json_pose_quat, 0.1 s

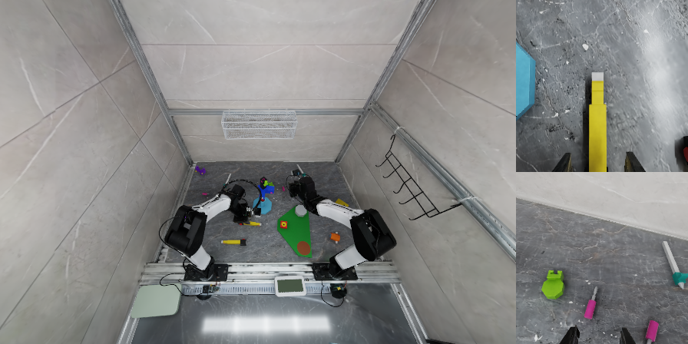R 425 -143 160, 85 22 -47, 29 -96 7, 32. L 244 112 70, -7 -46 -88, -99 15 0, 37. Camera -122 65 910, 65 -1 -76, -1 -100 0
{"right": {"position": [0.425, -0.143, 0.160], "rotation": [0.044, -0.846, -0.143, -0.511], "gripper": 0.032}, "left": {"position": [0.244, 0.112, 0.070], "rotation": [0.183, 0.633, -0.736, 0.157], "gripper": 0.037}}

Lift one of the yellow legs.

{"right": {"gripper": 0.033}, "left": {"position": [0.243, 0.105, 0.045], "rotation": [0.182, 0.635, -0.733, 0.159]}}
